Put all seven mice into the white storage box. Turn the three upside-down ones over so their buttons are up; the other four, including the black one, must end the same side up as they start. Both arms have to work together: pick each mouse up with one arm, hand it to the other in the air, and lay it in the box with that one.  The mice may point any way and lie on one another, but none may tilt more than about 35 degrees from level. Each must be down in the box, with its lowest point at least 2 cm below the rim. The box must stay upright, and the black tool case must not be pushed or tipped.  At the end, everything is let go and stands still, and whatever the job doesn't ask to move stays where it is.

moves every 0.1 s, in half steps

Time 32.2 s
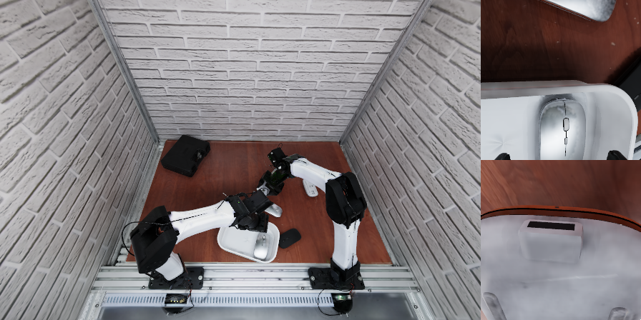C551 R529705371456590499579539453055 L521695325539591514591464481063

R471442503536482556490 L511426542499508436500
R470438503536482556490 L512426540502508434516
R470436503538482557490 L511424542504508432516
R470432499538482557490 L511422542504510430509
R470430497538482557490 L511420546506510430500
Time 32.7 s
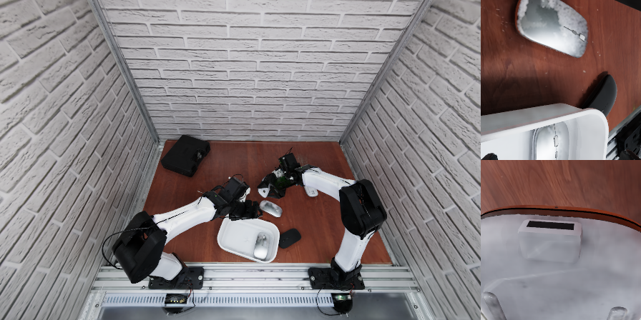C551 R527699367432573507567565466055 L515691336565575513576436488078

R470428497538480557490 L513416546508510430500
R470428495540480559490 L511416546510512431500
R471428491540480559490 L509416545510512429500
R473426487540480559490 L507420547508510430500
R471422487540482559490 L505428547506510432500
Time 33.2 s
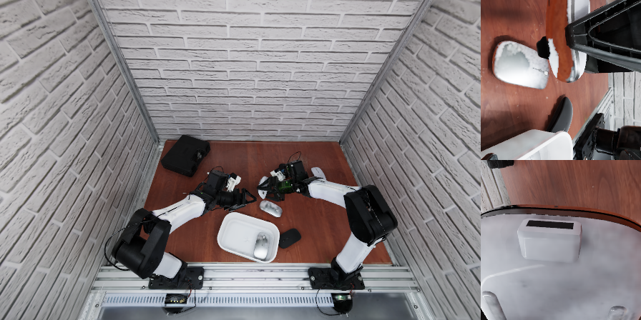C551 R524694363414550509548586481055 L512685347586549515551414491079

R473416487541482559490 L505428547506510432500
R474416485541482559490 L502424549508510432500
R474414483541482559490 L503422547512510435500
R479424488537484547490 L506422531514512447500
R482436486532486540490 L507422525517512456500
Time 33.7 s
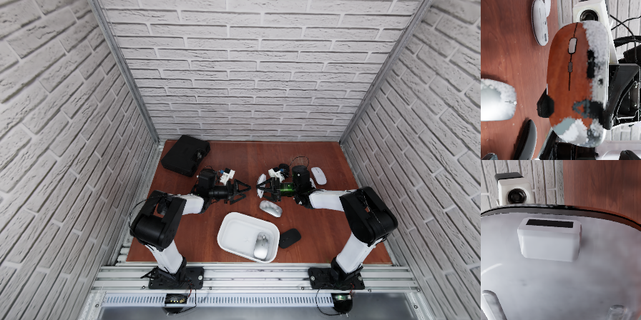C551 R520684361403522509522598498055 L510683358596521517522402497079

R484450482528486535490 L506424521518512462500
R486462478523488531490 L504434521516510468500
R487468476521488527490 L502442518513508473500
R489468477520490522490 L505442513515508478500
R487470476518490518490 L509442511516508482500
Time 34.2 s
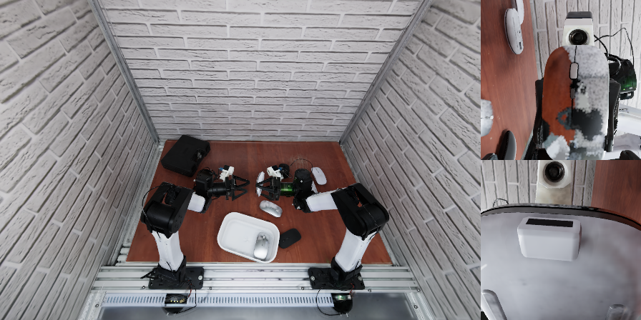C551 R518680360401508507508599507055 L510680362598507517508400496079

R489476475514492516490 L511446511516508486500
R487480472513494512490 L513450512515508490500
R487484472511494511490 L515456512513508489500
R491486477509496509490 L513462508513508491500
R494490483509498507490 L512466501511508493500
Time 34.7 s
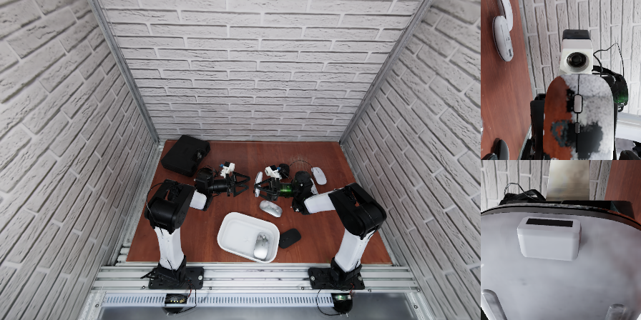C551 R516677358400503504503599510055 L511678365599503517504400494079

R497494488507498505490 L511466495511508495500
R499498488506498505490 L511464495513508495500
R499498488506498505490 L511464495513508495500
R499498488506498505490 L511464495513508495500
R499498488506498505490 L507468495511506495500
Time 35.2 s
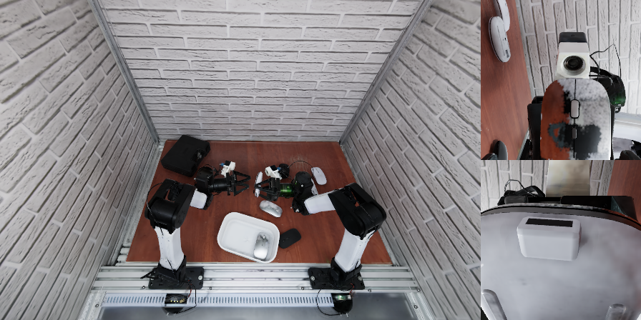C551 R516677357400502504502599511055 L511676366599502516503400492079

R499498490506498503490 L505476494509504495500
R499496494506500503490 L503482494504502496500
R498496498 L502486496
L502490498
L502492498
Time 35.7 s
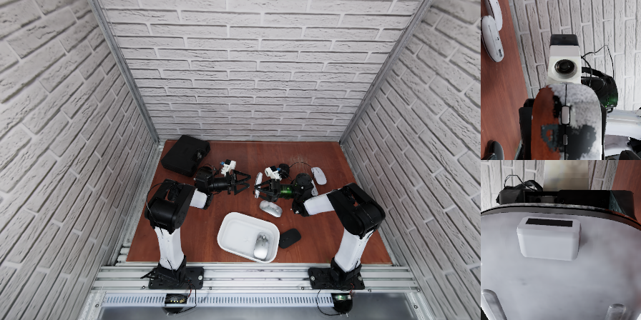C551 R516676356400500503501599513055 L511674365599500514501400490079

L502496500
L500498500
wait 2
L507496505
L515492506502500500500
L527494507
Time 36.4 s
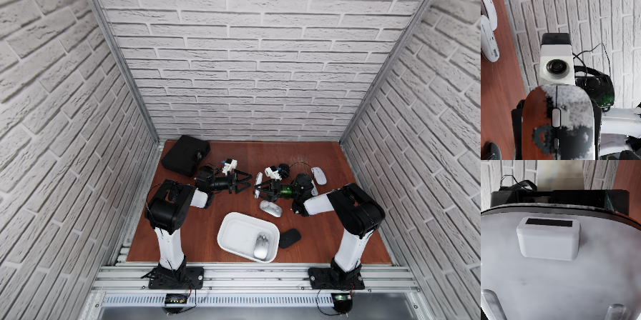C551 R516676356400500503500599513055 L513672365599499513500401488079

L530500505
L523508507
L519514510494494503500
L517516512494494503500
L517518512494494503500
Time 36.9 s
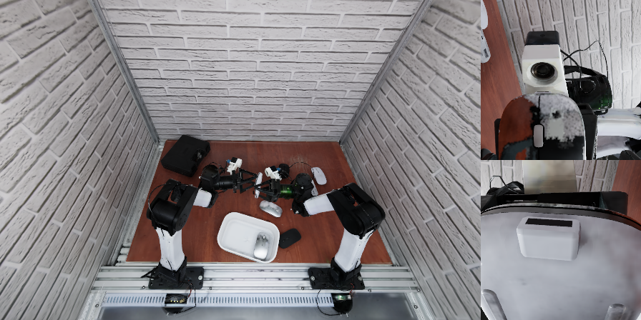C551 R516676356400500503501599513055 L518670364599498511499401486079

L519518512494494503500
L515520512494494503500
L517520510496496504500
L521520508
L519518506
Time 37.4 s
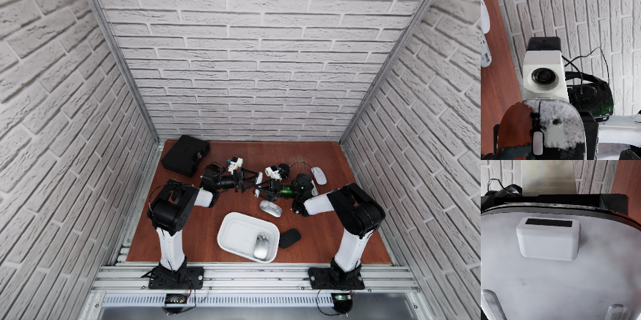C551 R516676357400500505501599513055 L519670366599499514500401488079

L518518504
R498500496 L516518502
R498500496 L516518500
R498500496 L516518500
L510518501
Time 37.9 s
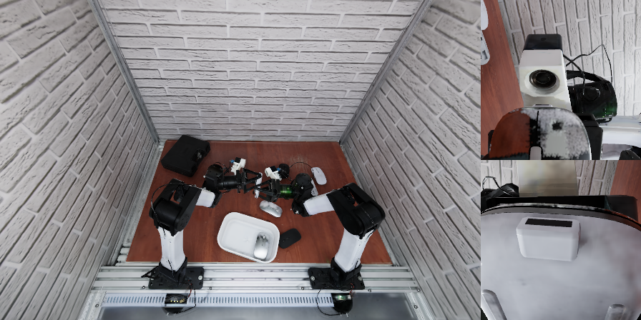C551 R516677356400501503501599513055 L522671365599499512500401488079

L497516510
R504498504 L491512511
R504496504 L491508507
R504496504 L494504503
R504496504 L494504503
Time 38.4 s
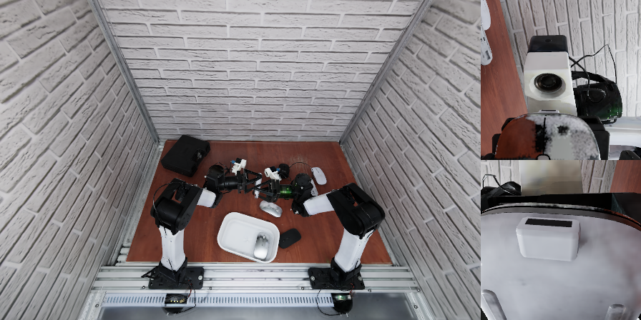C551 R515677356400501503501599512055 L523672365599499512501401488079

R502496504 L494504503
R502496502 L496504502
L498504500
L498504500
L500504498
L500504498
L500504498
L500504498
L500504498
L500504498
L500504498
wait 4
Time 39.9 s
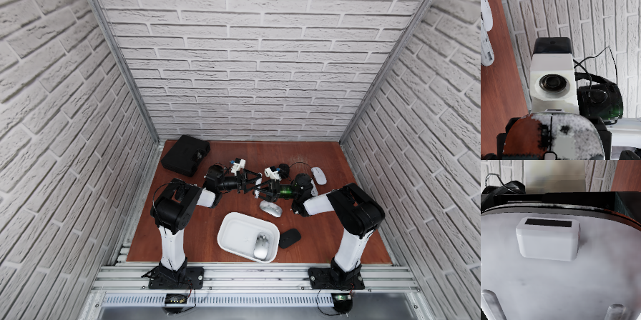C551 R515676356400501503501599513055 L522673365599500513501401488079

L500500500498500500461
L500500500498500500461
L500500500500500500480
L500496500500502500485
L500496500500502500485
L500496500500500500485
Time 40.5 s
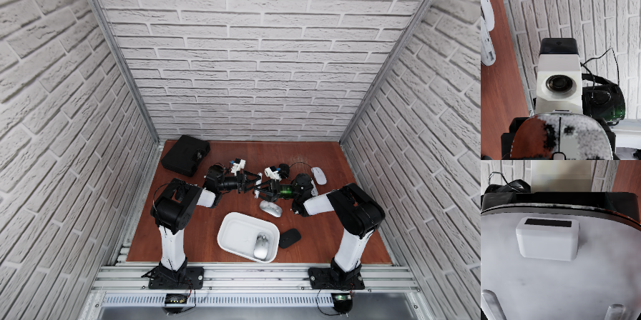C551 R515676356400500502500599514055 L522673366599500513502401489056

R500502500498500500525
R500502500498500500525
R500502500498500500518
L500494500
L500494500
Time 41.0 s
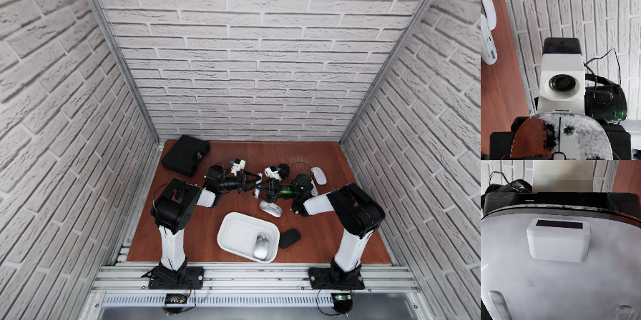C551 R515676356400500502500599513079 L522674366599501513502400490056

L500494500
R518504500 L489500487506500505490
R534504500502500498500 L477506471505500511490
R548506500513498489500 L468508460509500527490
R555502496526496483500 L467502456514500538490
R550504490537492474500 L471502454515502546490
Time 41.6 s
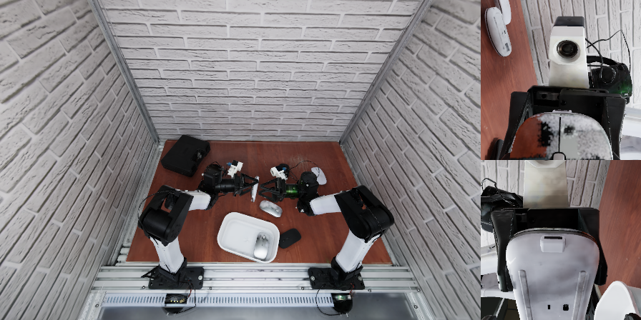C551 R523676357400505505506598519079 L518673360598512514514402486056

R542520485538490468500 L471522452512500554490
R536538484536490466500 L471542454505500559490
R534546484534490464500 L471544452505500561490
R534548482536490464500 L471540450505500561490
R536546484539492462500 L472534444507502561490
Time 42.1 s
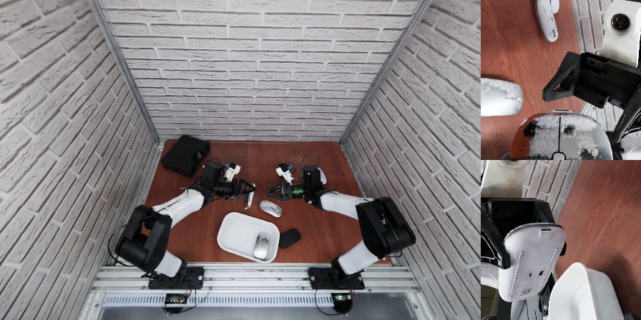C551 R530681354403524504523588541079 L513676353589542518545413482056

R536542486541492462500 L470532446509502559490
R533542490541494462500 L468528450509500559490
R531540492543494463500 L467526452509500559490
R531538495545494463500 L467524454511500560490
R530538497545494463500 L465522458511500558490
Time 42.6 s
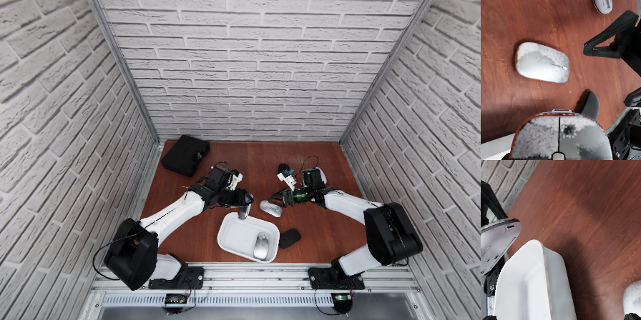C551 R535688353410543509539568562079 L509681344569569520572435477056

R529542497543492463500 L460522459511498558490
R527548495541492462500 L460522461511498558490
R525550493539494462500 L460520463513498558490
R523550493541494462500 L460520465513496558490
R519546496541492462500 L458520467513496558490
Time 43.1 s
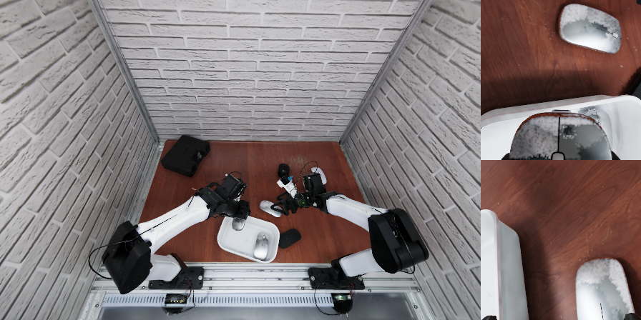C551 R540696352421559519549542576079 L504687335542588523589464472056

R516542504544492465500 L457520471514494556490
R513540508544492465500 L457524473514492556490
R509526507535494474500 L465518486509490543490
R507520511531496477500 L467522488508490539490
R507516513530496481500 L469518492508490535490
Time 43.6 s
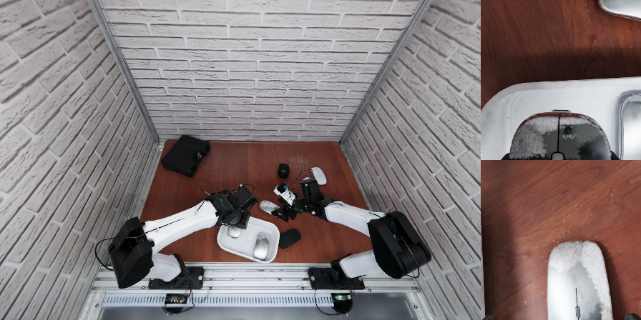C551 R543704351432567528552517584079 L500692329518594529595491470056

R505518509528496481500 L473518489508492533490
R503516506524496485500 L477514489507494529490
R501512508519498488500 L478512495505492523490
R499510510515498492500 L480510498506494517490
R499512508513498493500 L484512498505494513490
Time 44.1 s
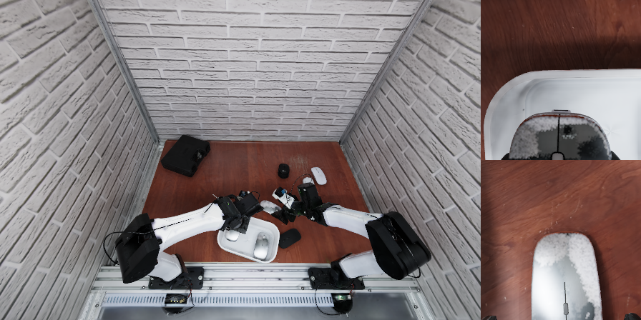C551 R544707352437569535552503585079 L498695328506595532596503472056

R497516506509496495500 L485514494505496513490
R498518502507496495500 L483518492503496512490
R496516500502496496500 L485518492503496512490
R496512498 L485514494501496510490
R496510498 L486510496501496508490
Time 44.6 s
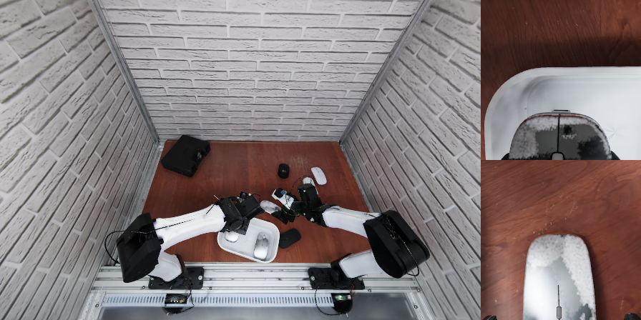C551 R544708353438569538551500586079 L498696327504594533596505472056

R496510496 L486510496501498508490
R496512496 L486510496501498508490
R498510496 L486510496501498508490
R498506498 L490508497501498506490
L492504497
